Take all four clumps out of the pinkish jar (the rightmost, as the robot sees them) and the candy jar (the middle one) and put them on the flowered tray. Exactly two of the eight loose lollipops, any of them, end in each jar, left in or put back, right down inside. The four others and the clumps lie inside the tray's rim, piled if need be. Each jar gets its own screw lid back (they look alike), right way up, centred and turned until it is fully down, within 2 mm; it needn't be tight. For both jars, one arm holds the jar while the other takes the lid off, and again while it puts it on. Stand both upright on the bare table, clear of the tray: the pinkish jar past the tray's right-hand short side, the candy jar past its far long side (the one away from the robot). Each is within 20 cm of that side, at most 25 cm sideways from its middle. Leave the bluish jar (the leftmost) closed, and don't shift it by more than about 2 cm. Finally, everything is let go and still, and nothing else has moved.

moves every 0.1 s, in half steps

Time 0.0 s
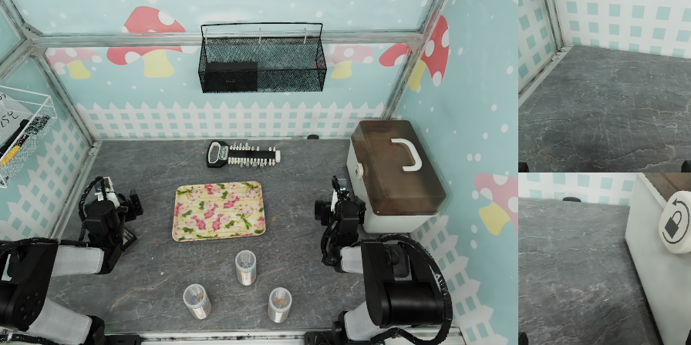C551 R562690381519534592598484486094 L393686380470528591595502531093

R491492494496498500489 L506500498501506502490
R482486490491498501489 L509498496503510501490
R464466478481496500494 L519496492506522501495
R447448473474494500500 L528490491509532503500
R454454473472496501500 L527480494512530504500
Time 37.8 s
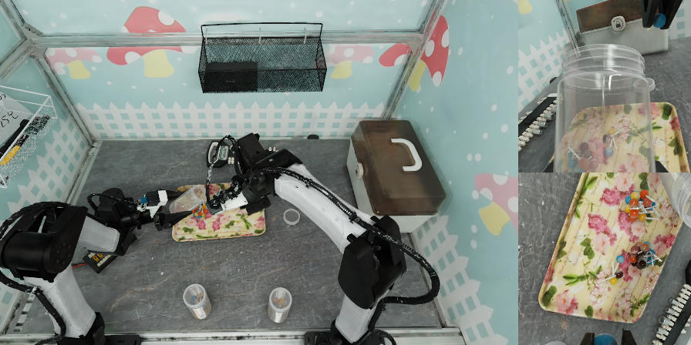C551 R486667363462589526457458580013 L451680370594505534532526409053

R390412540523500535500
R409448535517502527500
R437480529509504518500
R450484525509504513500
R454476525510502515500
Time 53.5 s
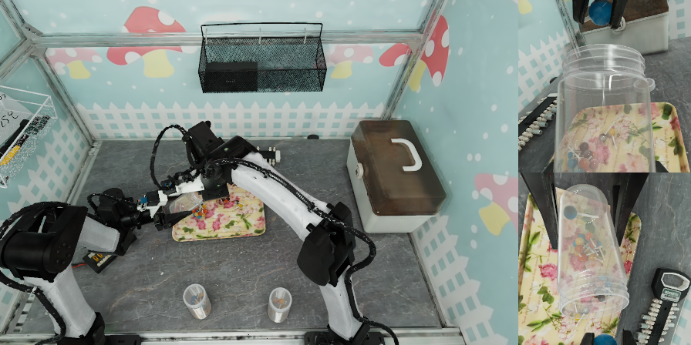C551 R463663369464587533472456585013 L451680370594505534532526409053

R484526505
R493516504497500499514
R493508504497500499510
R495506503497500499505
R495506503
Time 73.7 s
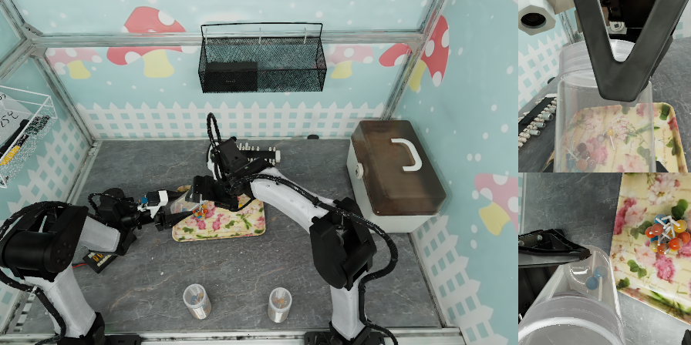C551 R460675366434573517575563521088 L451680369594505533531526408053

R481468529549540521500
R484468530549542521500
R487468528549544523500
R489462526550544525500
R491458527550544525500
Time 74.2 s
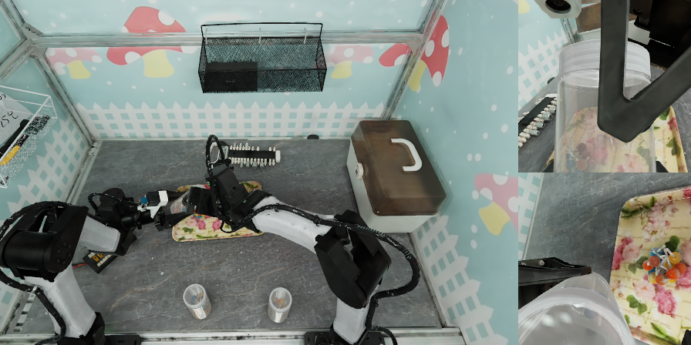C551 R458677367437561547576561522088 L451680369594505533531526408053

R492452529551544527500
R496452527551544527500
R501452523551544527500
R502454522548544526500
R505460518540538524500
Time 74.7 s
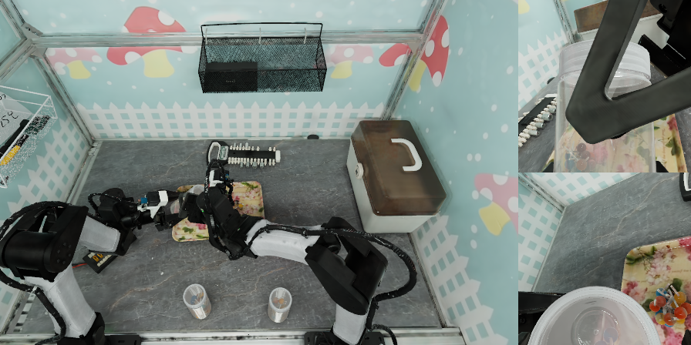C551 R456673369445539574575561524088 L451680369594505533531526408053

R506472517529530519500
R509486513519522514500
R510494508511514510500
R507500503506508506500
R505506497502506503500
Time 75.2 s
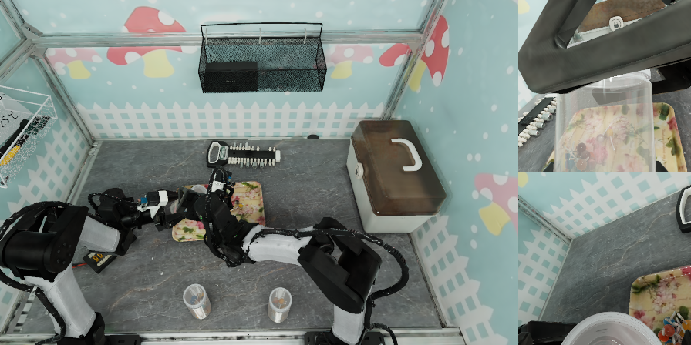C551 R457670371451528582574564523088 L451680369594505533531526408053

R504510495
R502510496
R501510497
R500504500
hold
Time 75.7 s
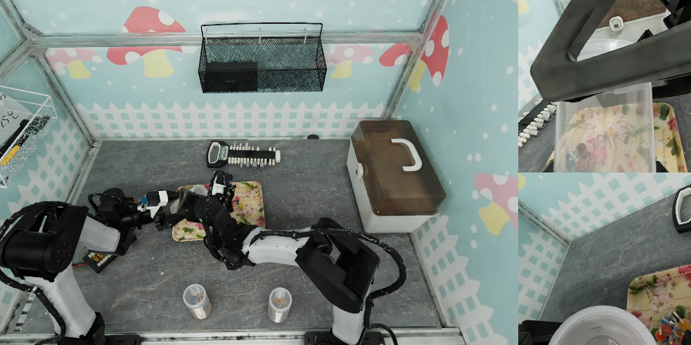C551 R457671371452527583574564522088 L451680369594505533531526408053

hold
hold
R499502498500498500460
R499500498500498500460
R499500498500498500471
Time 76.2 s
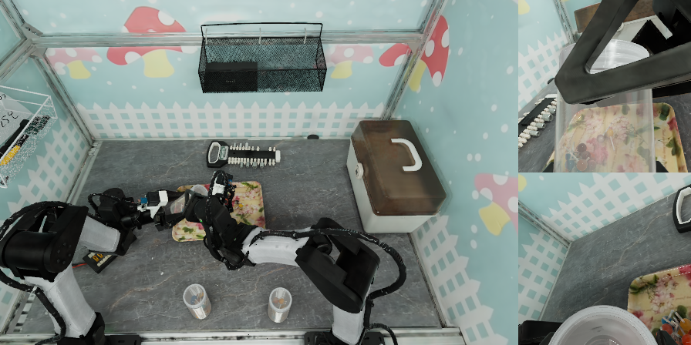C551 R457671371452527583573564521055 L451680369594505533531526408053

R499500498500498500486
R499502498500498500486
R499502498500498500487
L501500502500500500531
L501500502500500500531
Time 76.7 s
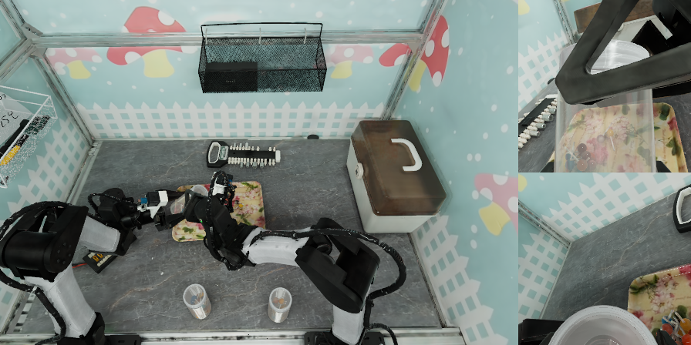C551 R457671371452527583573564522055 L451680369594505533531526409069

L501500502500500500527
hold
R498496501
R499496503
R499496503
R499496503
R509484503 L485500495
R518474502 L469498489
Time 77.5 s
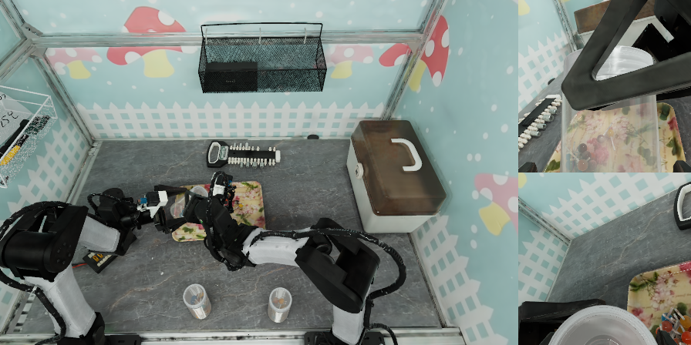C551 R457672370451528583573564522055 L450680369594504533531526409083

R521466517503498493490 L444498479
R522458534505494490490 L426500467
R521454544506494487490 L426504460
R499460558508488483490 L446508461496506500500
R479472566509482477490 L464510463496508500500
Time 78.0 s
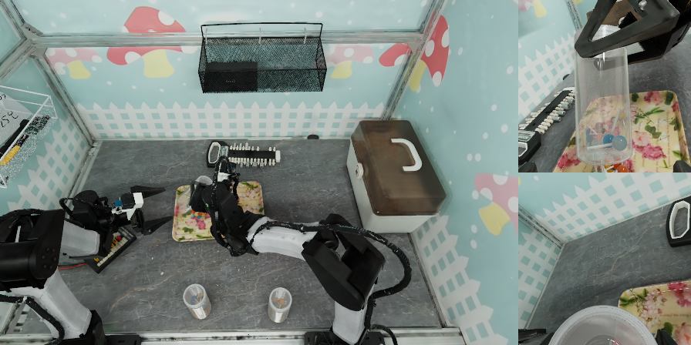C551 R460667379451529582577559525055 L436677367593504537534529411083

R466490569509480473490 L477512468493508500500
R466520572506480465490 L485514474492506498500
R467532571504478462490 L494514480492506498500
R468524568505478463490 L502516482492504498500
R469516573506478465490 L503514486492504498500
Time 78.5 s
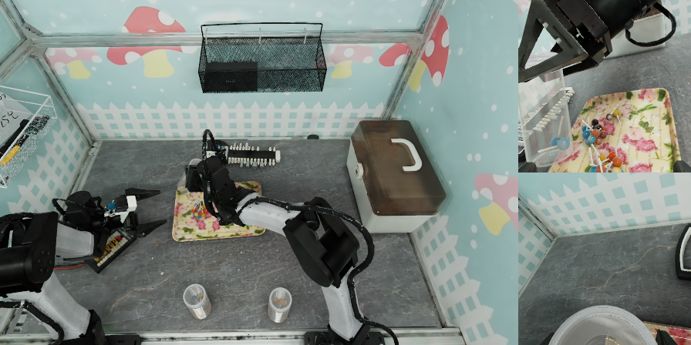C551 R453669395448534578582544536055 L433677365594504535532530410083

R469516573507478467490 L502514489492502498500
R468518568507478467490 L502512489492502498500
R469524570506478465490 L502512492493502500500
R469528570505478463490 L501508494
R472526568505480463490 L501504497
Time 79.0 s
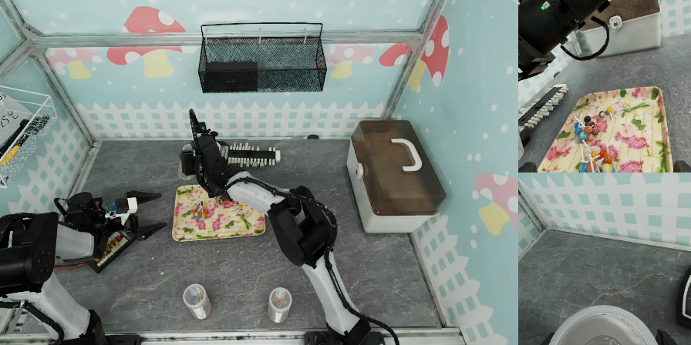C551 R446671411445538575584527547055 L434679363594505533531526409083

R478538565504480462490
R480548561503478457490
R484550546502480463490
R496564524499482465490
R504570502497484469490
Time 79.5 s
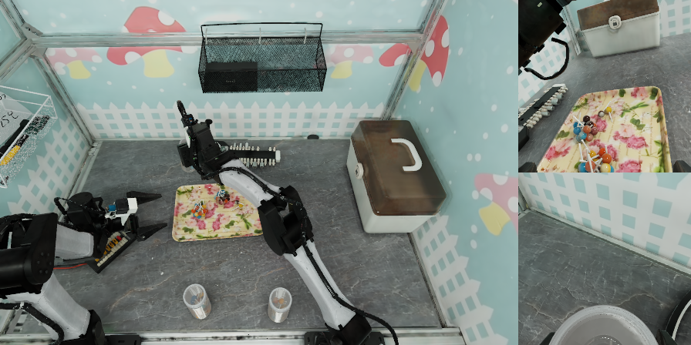C551 R441679422446546571582509557055 L434679363594505533531526409083

R503562498498486475490
R501548502502488482490
R500530504502492489490
R503520505502496492490
R503516505
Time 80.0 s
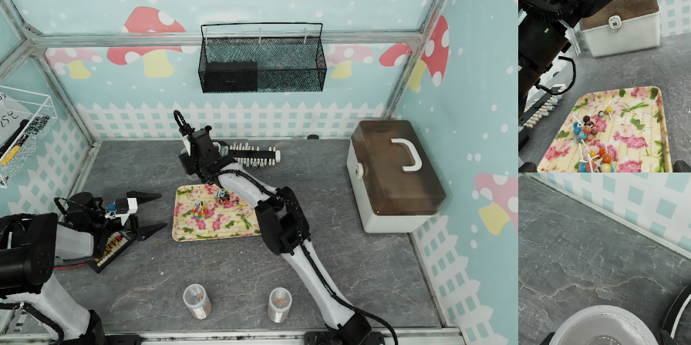C551 R441687421447551567579501561055 L434679363594505533531526409083

R503516505
R503520505
R503522505501498497490
R503528505
R503530505
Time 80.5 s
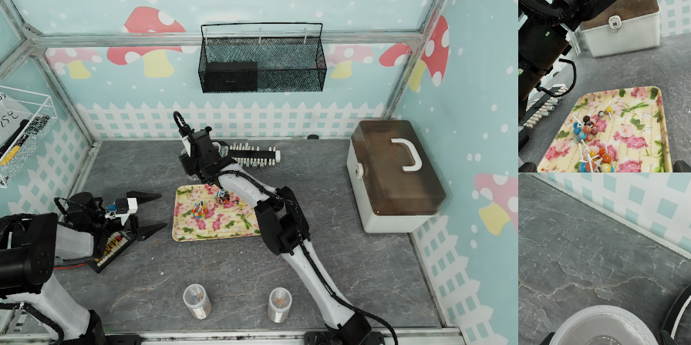C551 R441688422447551567578500562055 L434679363594505533531526409083

R505528504
R505522504
R503516505
R503510505
R503510505
R503510505
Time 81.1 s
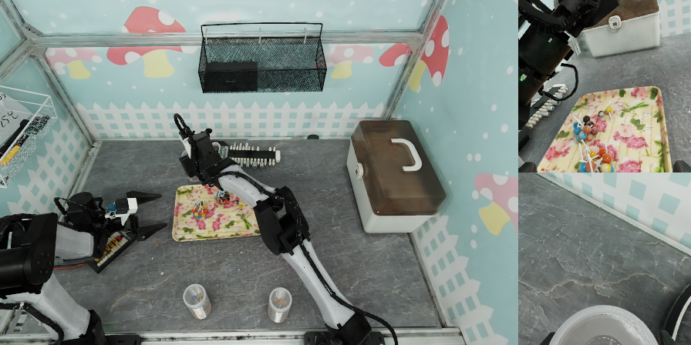C551 R441690422447552567578499562055 L434679363594505533531526409083

R503510505
R502508503
R500506500
R499506498
R502506499
R502506499
R501506497
R501506497
R501506497
R501506497
R502504499
R501506497
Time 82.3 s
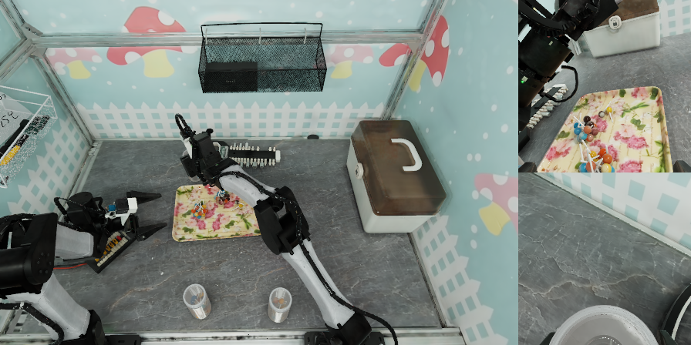C551 R442691422447551567578499562055 L434679363594505533531526409083

R502506499500500500535
R502506499500500500535
R500502500500500500523
R497488502
R497482502
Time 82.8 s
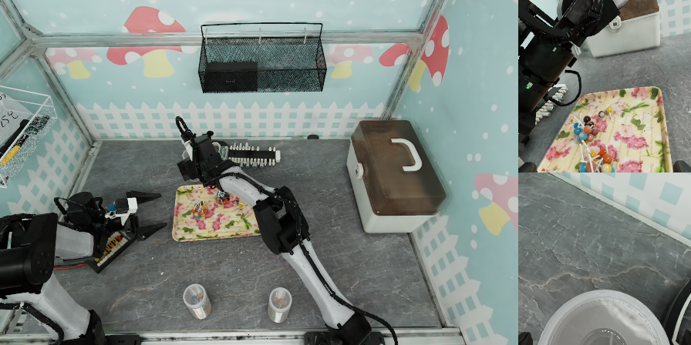C551 R442694422447553566578499562088 L434679363594505533531526409083

R498482504
R502470496
R508458490
R524436468500502500494
R538406444497504499494
R545386430496506500500
R547384429497508502500
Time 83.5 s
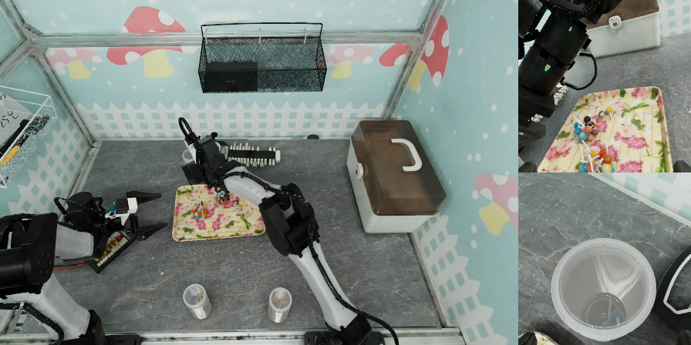C551 R449689414450558564578500562083 L434679363594505533531526409083

R548416424490510499500
R535458439489508498500
R536482434484510494500
R541486428483512492500
R553478413479512490500
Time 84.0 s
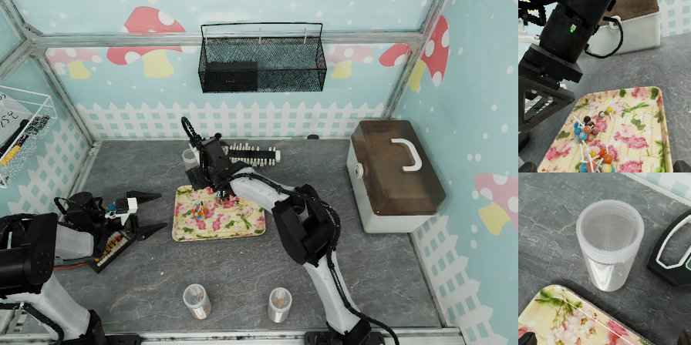C551 R456686402454566560580501560083 L434679363594505533531526409083

R540460436488510496500
R541452438488512496500
R546462432487512494500
R556476414479514490500
R544476431484510494500
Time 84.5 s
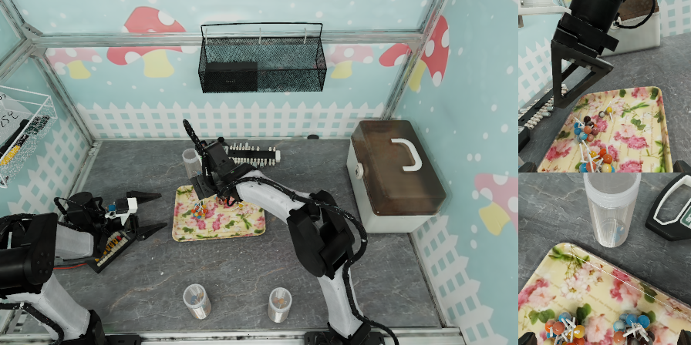C551 R462682390459572555582503557083 L434679363594505533531526409083

R545472430486512493500
R552476426483512492500
R561480410481514489500
R548478431485512491500
R550478430485512491500
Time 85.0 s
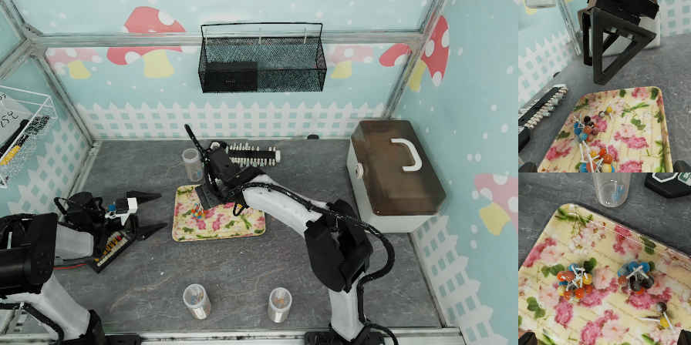C551 R469678377464579550585505553083 L434679363594505533531526409083

R554484425483512489500
R564488408480512487500
R550484427485510491500
R551482429485512491500
R558488424482514488500
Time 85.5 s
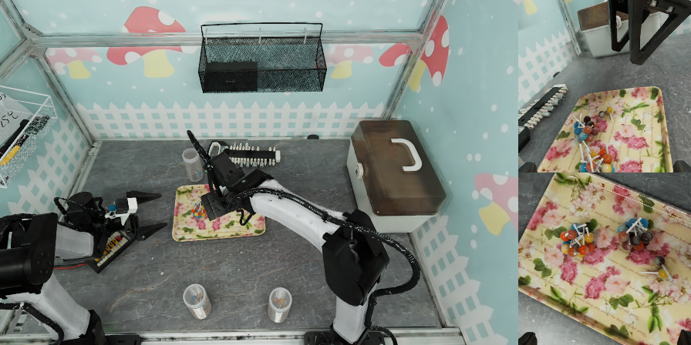C551 R475677366469585543587506550083 L434679363594505533531526409083

R567494409479514485500
R555490426483512489500
R556490425483512489500
R561494422482512488500
R569498405479512485500
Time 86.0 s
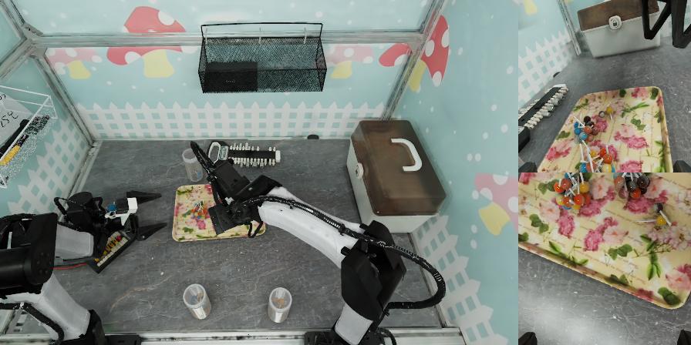C551 R483677354476590535589506545083 L434679363594505533531526409083

R556496425484510486500
R558494424484512486500
R561498422481512486500
R572502406477512484500
R559498426484512486500
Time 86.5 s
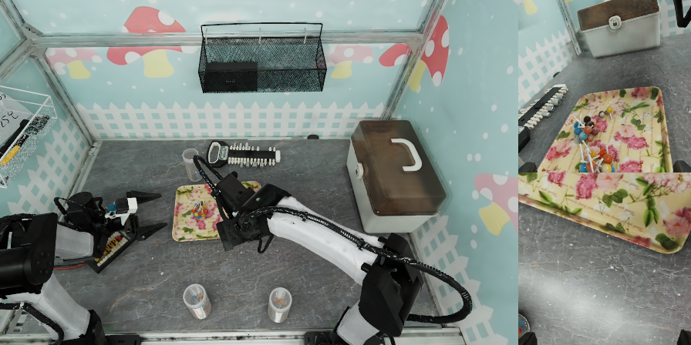C551 R490676341482594527591505542083 L434679363594505533531526409083

R560498423482512488500
R564500418481512486500
R571502404477512484500
R560498423482510488500
R561498422480510487500
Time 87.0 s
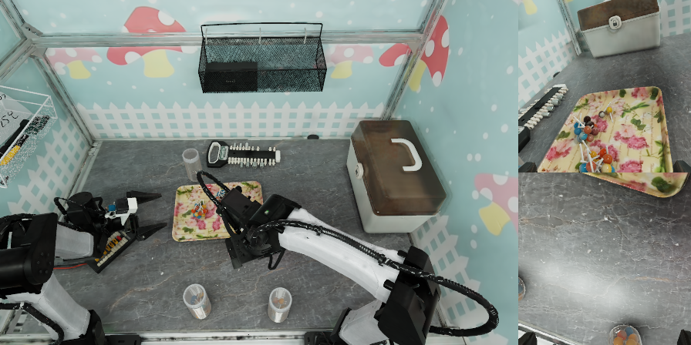C551 R497676329487597520593505538083 L434679363594505533531526409083

R565502417479512485500
R571502404475512483500
R560500420481510486500
R560498428481510486500
R558502431481510486500
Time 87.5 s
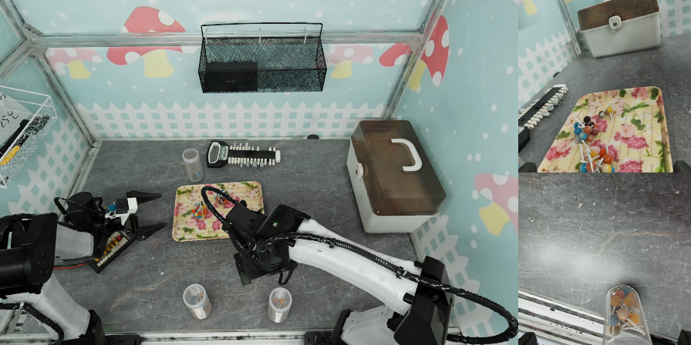C551 R503676318492599511594504534083 L434679363594505533531526409083

R558502431481510486500
R555500438484510486500
R551498446487508487500
R548500452488508489500
R544500457490506488500
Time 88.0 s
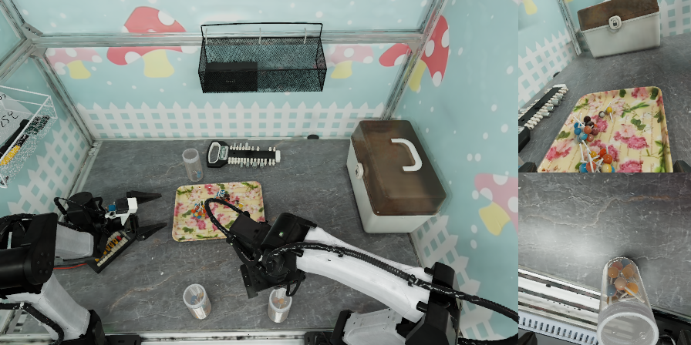C551 R507677310495600505595504531083 L434679363594505533531526409083

R542500461490506488500
R541500464491506489500
R541500464491506489500
R543498463491506489500
R537498469493504490500
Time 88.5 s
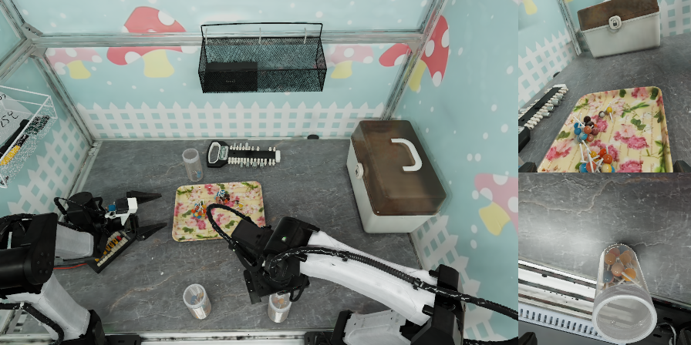C551 R509677307496600502595503530083 L434679363594505533531527409083

R536500474493504490500
R534500478495504489500
R533500481496504491500
R531498482496502491500
R531498482496502491500
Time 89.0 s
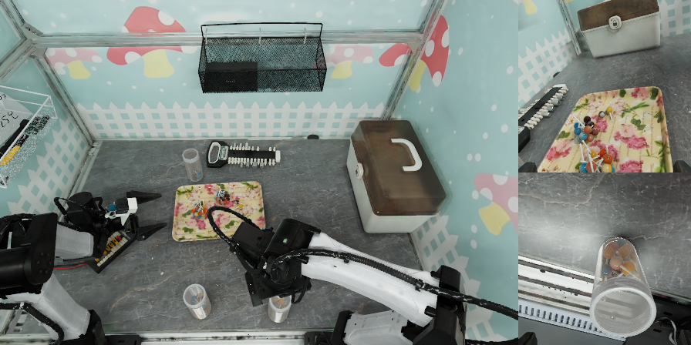C551 R511677305497600501596503529083 L434679363594505533531527409083

R526498485496502491500
R520500490498502494500
R511502495
R506500498
hold
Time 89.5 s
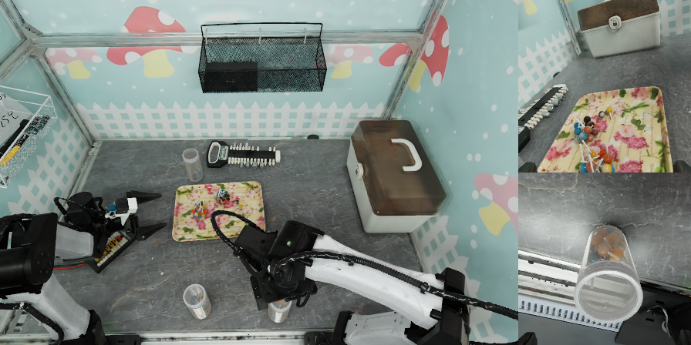C551 R514677303500600499596500528083 L434679363594505533531527409083

hold
R498500504
R498500504
R498500504
R498500504
R498500504
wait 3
R499510503500500504500
R501520502502500506500
R504532502503500508500
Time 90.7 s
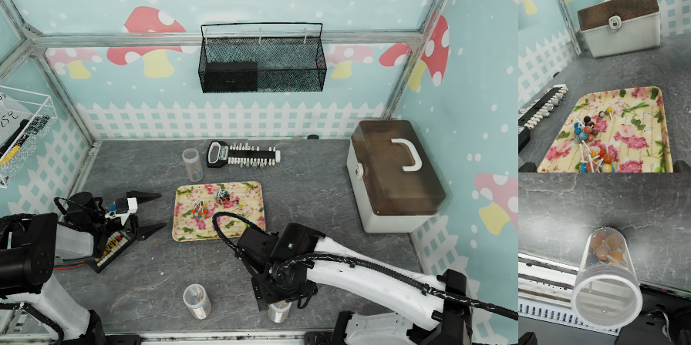C551 R514679303499600500596501528083 L434679363594505533531527409083

R499534503504500509500
R496532505505500511500
R494526506505500511500
R493520507502498506500
R492518505500498500500
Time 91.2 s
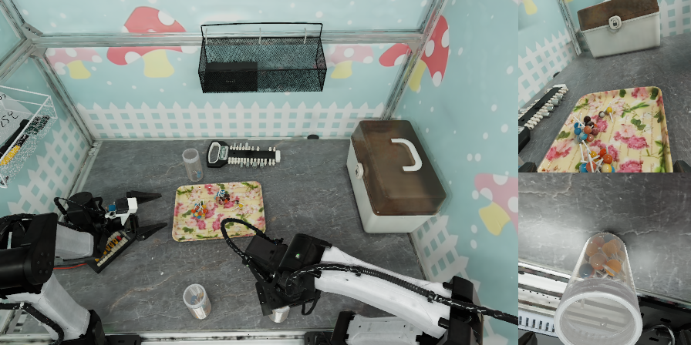C551 R515684303496600502596504528083 L434679363594505533531527409083

R493518504498498497500
R497520502496498493500
R498520501495498492491
R498518501495498492491
R497514499496498493495
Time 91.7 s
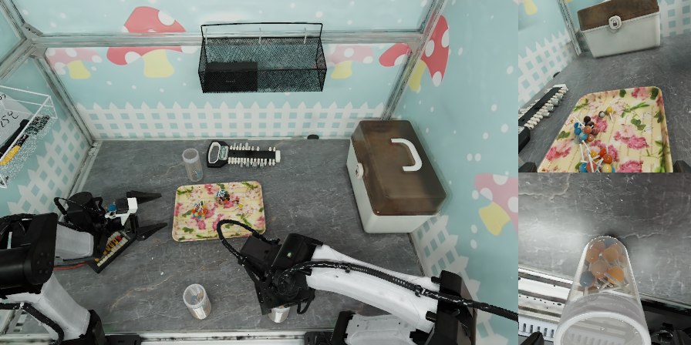C551 R514687304499600501596501528075 L434679363594505533531527409083

R500510500497498495500
R500506500
R502506499
R502506499
R502506499
R502504499
